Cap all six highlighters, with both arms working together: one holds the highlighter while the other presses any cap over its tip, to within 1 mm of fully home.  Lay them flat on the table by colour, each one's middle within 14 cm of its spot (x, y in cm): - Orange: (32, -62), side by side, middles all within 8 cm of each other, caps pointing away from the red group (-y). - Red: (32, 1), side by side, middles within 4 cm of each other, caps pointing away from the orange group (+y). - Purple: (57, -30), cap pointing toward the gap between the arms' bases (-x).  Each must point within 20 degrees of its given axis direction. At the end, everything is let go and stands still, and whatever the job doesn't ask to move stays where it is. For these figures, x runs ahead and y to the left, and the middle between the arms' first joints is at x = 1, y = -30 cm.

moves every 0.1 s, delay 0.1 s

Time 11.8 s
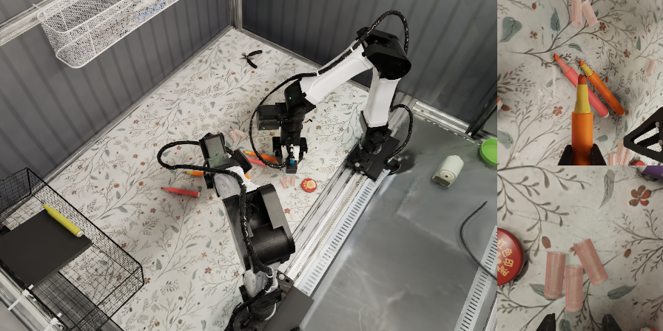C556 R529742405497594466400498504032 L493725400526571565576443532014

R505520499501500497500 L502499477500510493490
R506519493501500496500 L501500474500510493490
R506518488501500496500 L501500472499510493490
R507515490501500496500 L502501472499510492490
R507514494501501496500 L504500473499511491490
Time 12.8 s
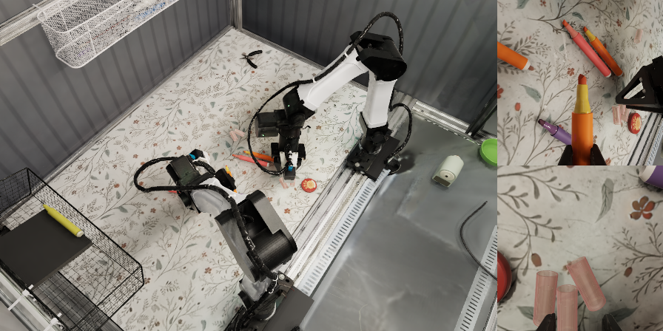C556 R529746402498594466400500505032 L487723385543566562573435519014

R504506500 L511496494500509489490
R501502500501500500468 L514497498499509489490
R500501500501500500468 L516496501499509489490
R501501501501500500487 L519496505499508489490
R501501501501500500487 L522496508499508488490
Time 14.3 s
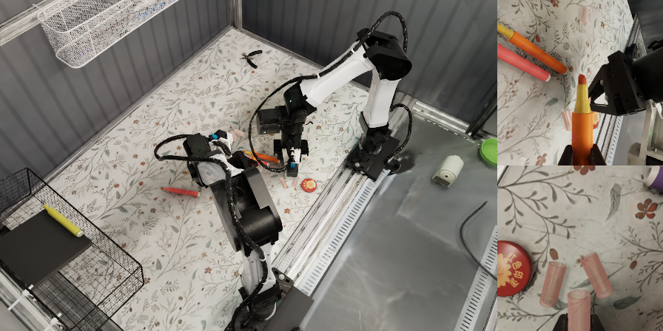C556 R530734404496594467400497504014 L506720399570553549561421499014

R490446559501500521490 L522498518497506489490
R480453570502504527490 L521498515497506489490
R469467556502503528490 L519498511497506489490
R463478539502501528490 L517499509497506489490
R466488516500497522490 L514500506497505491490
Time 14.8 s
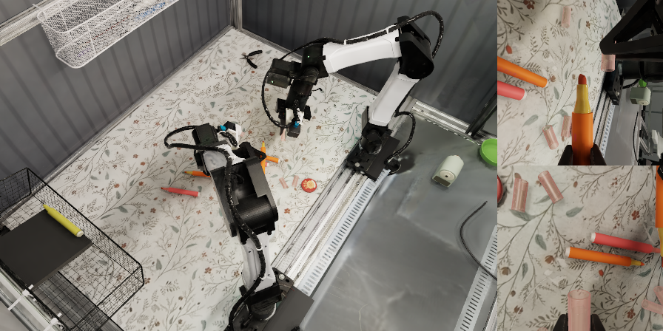C556 R524722427471592473405473513014 L511719404575549545556417496014

R471491505499497518490 L512500503496504492490
R478490502499498513490 L510500501496503493490
R485491500499498509490 L509501500496502493490
R490492500498498507490 L509502499496502493490
R492493499498498505490 L508503499495502493490
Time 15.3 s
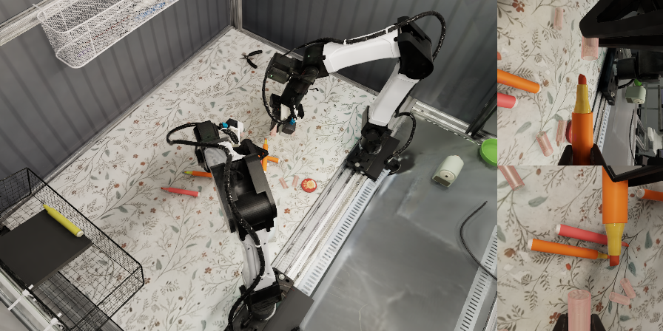C556 R519722428461588473408463511014 L512719405577547544555416494014

R493493499498499505490 L508503499496502494490
R494493500498499504490 L507502499496502495490
R494494500498499504490 L505500498497501496490
R496495500499499503490 L502498499
R497496500
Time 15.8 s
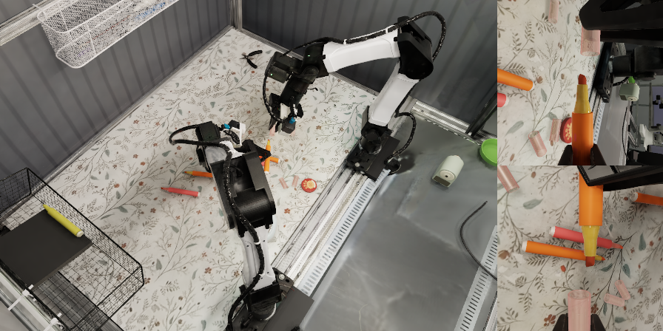C556 R517721428459586471409460510014 L514719405580544541550413496014

R498497500
R499497500
R499498501
R499498501
R499498501
R499498501
R499498501
R499498501
R499498501
R499498500
R499498500
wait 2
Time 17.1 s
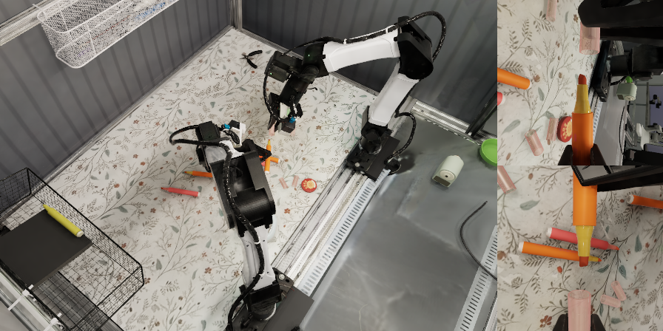C556 R517720428458586471409459510014 L514719405580544541549413497014

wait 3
R500500499
R499501498499500500490
R498502495498500500490
R497503493497500500490
R497503492496500500490
R497504492496500500490
R498506491496500500490
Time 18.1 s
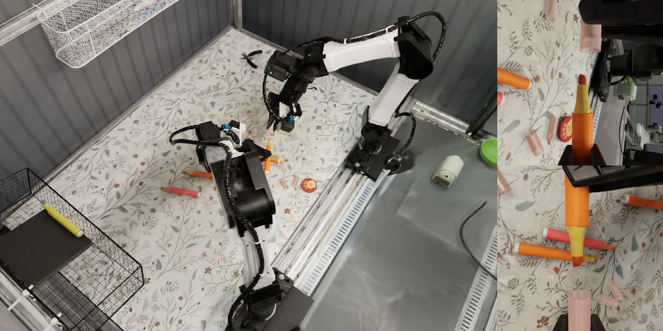C556 R516720428456585470410458511014 L514719405580544541549413497014

R499506492496500499490
R501507493497500498490
R502508494497500498490
R503508494497499498490
R503508494498499498490
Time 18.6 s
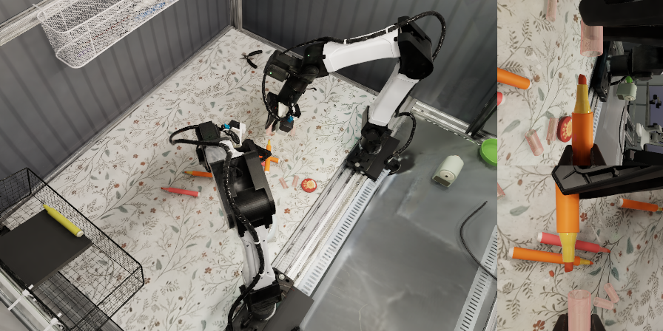C556 R515719427455584469411456512014 L514719405580544541549413497014

R504509495498499497490
R503508496498500497490
R502506498
R502503500
R501501500
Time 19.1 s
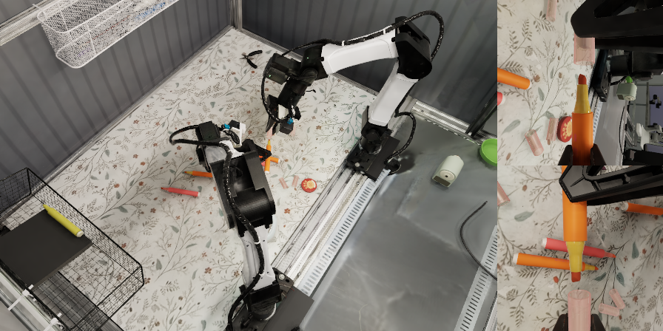C556 R516721426457584467410459512014 L514719405580544541549413497014

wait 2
R500501499
R500502498501499500490
R500502496
R500502495501498500490
R499502494
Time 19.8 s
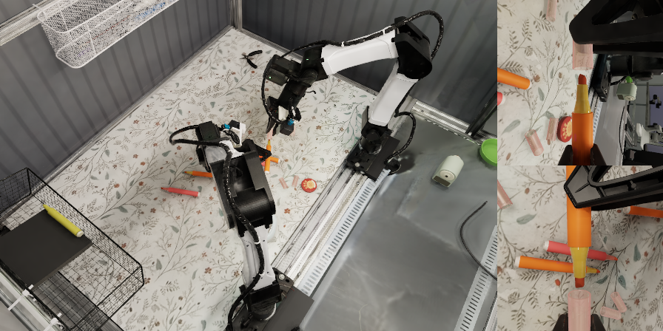C556 R516721424457584467410459511014 L514719405580544541549413497014

R499501494
R499501491
R499501491
R499500490
R499500489
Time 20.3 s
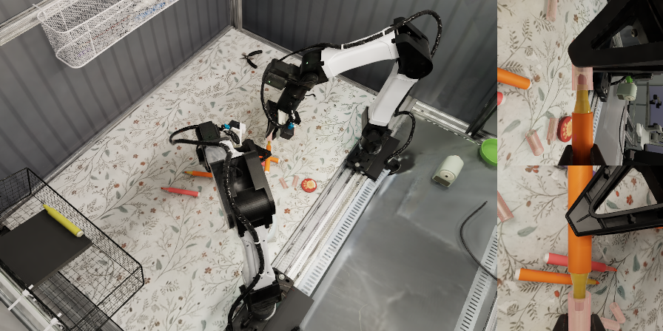C556 R515722420458584466409459510014 L514719405580544540549413497014

R500497485499499500490 L499498504503500501490
R501495481496497501490 L498495507505500502490
R502494481495496501490 L497494509507500503490
R502494481494495501490 L497494510508500503490
R503492479493494501490 L496492512509500503490
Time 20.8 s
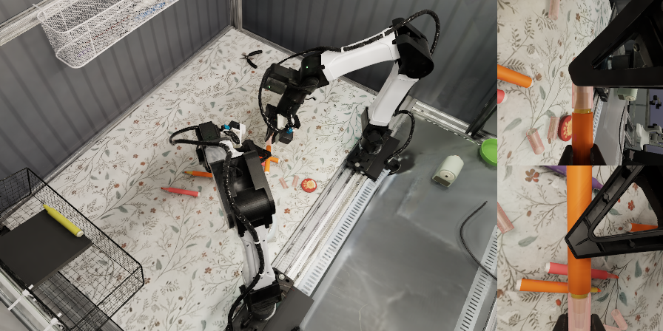C556 R515722418458584466409460511014 L514720405580545540549413498014

R503492476492493502490 L495491513510500504490
R503491473491492502490 L495491514511500504490
R504490471490492502490 L495490516512500504490
R505489469489491501490 L494489517513500504490
R505489468489490502490 L494488518514500504490
R505489468489490502490 L494488518514500504490
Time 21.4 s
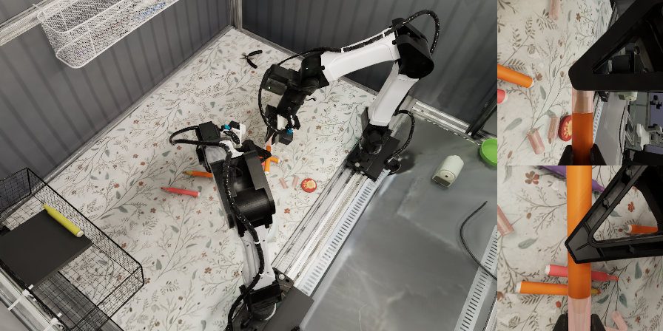C556 R515722417458584466409460511014 L514720405580545540550413499014

R505489467488490502490 L494488518514501504490
R505489468488490502490 L494488518514501504490
R505488468488490502490 L494488518514500504490
R505488468489490502490 L494487519514500504490
R505488468489490502490 L494487519514500504490
R505488468489490502490 L494487519514500504490
R505488468489490502490 L494487519514500504490
R505488468489490502490 L494487519514500504490
R505488468489490502490 L494487519514500504490
R503491478493493502490 L496490514511500503490
R502493489497496501490 L497492510508500502490
R501495496499498501490 L499495505505500501518
R499497504502500501490 L500498501502500500518
R500497503 L499497497501501500515
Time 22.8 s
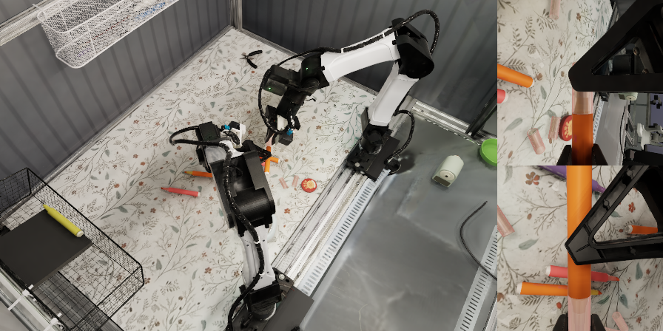C556 R515722416459584465409460511014 L514720406580545541550414497030

R499497505 L498497491498501499500
R500497505 L484493488498498502500
R500497505 L469487487498494506500
R506499515502503497490 L447487488496480516506
R513500525501505493490 L434487487495468525506
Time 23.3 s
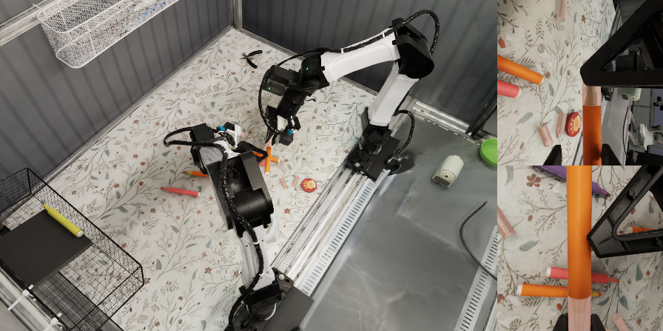C556 R515722417459584466409460511014 L506720403575549544554416502033

R519500547501510488490 L430492481489458532500
R521497561500513486490 L427500478484452534500
R520495571498515485490 L424507480479447533500
R521497573497515484490 L420509479477443532500
R521503574496515484490 L422520475471442528500
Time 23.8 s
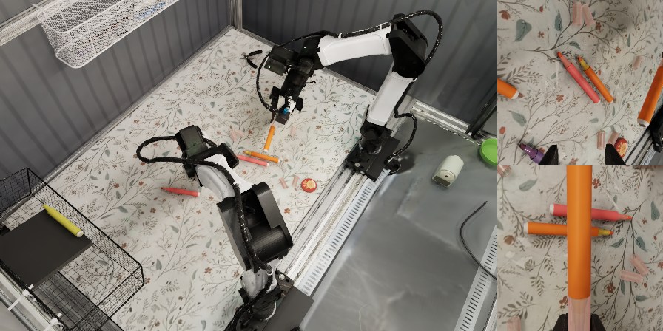C556 R521723446467591474410477536014 L479718396513581557569451554036

R521508574495514485490 L426528469467442525500
R523517573495514485490 L433530474467447520500
R526524572494514484490 L437532479468450515500
R524527560495511486490 L448528482474460511500
R522527550496509487490 L458523483479468509500
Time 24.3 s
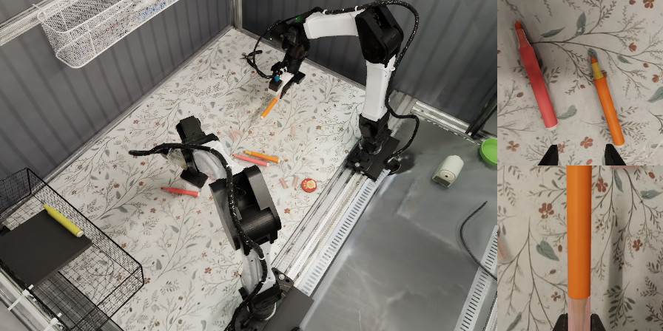C556 R527731475474593474418493556014 L458731393476595522537488592036

R517520528498504491490 L474513482486478507500
R513513515499501493490 L484506484491485506500
R510506505500499495490 L490501484494490505500
R508502503500499496490 L492498487496493504500
R507501503500499496490 L493498489496495503500
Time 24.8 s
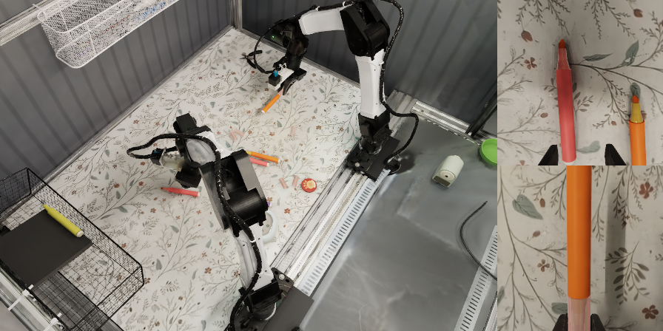C556 R530736481478594473420498560014 L453735392471595509523498597036

R507501503500499496490 L494499490497495503500
R507501503500499496490 L494498490497495503500
R507500504500499496490 L494498490497495503500
R507500502500499497490 L495499491497496502500
R506500501 L496499493498498502500
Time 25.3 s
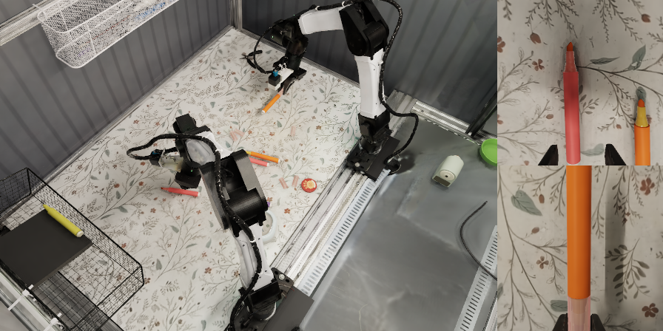C556 R530736482479594473420499560014 L452735390469595506520500598036

R505500499 L498499496
R503500499
hold
hold
hold
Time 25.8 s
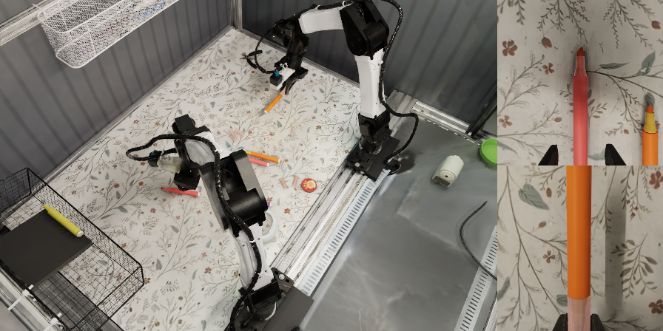C556 R532737482481594472419501559014 L451735389467594505519501598036

hold
R496505502 L496504501
R493510504 L490508501500500499500
R492515505 L486518502
R492516505 L485528504
R493510504 L491531506
R494505502 L497529506
R495502501 L500522506
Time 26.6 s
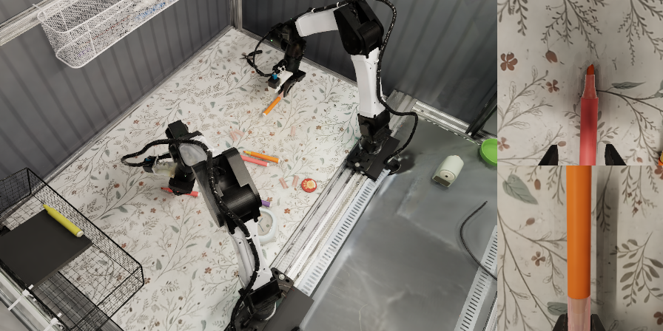C556 R530741483482594472419502559014 L447741388467594503517503598036

R496502500 L499517507
R497502499 L500515506
R497502499 L501515505
R497506499 L502514503
R499511498 L502512503
